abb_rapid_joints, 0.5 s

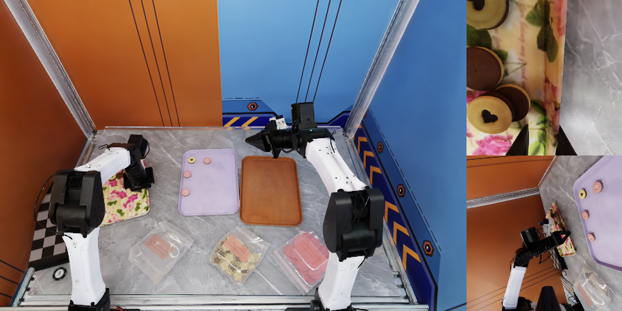R joints 7 108 95 -31 -56 58, 457 -114 259, 32 87 -38, -23 -32 -92, 0. L joints -5 125 94 -53 -2 -21, 438 277 17, 11 4 -99, 28 -96 -1, 24. Camera -128 -62 881, 64 0 -77, 0 -100 -1
T_ROB_R: MoveAbsJ [6.6,108.1,95.2,-31.1,-55.8,58.3], vmax, fine, tool0;
T_ROB_R: g_MoveTo 0.0;
T_ROB_L: MoveAbsJ [-4.7,125.0,94.3,-53.4,-2.4,-20.6], vmax, fine, tool0;
T_ROB_L: g_MoveTo 24.3;

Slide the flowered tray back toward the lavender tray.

T_ROB_L: MoveAbsJ [-5.1,125.1,94.7,-53.7,-2.6,-20.5], vmax, fine, tool0;
T_ROB_L: g_MoveTo 11.5;
